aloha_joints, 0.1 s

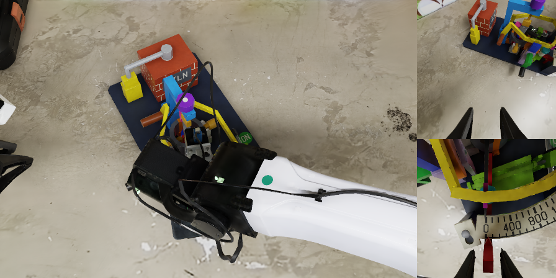R joints 61 103 80 -56 12 52, 203 7 94, 25 6 -97, 16 -99 -2, 32. L joints 14 59 50 -48 37 43, 261 267 183, 55 -48 -68, -65 -76 1, 31. Camera 11 17 709, 46 -3 -89, -3 -100 2
[0.247, 1.024, 0.866, -0.845, 0.645, 0.753, 0.33, 1.066, 1.802, 1.393, -0.978, 0.204, 0.901, 0.33]

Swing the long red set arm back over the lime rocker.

[0.251, 1.027, 0.875, -0.849, 0.647, 0.758, 0.34, 1.067, 1.797, 1.390, -0.979, 0.206, 0.902, 0.34]
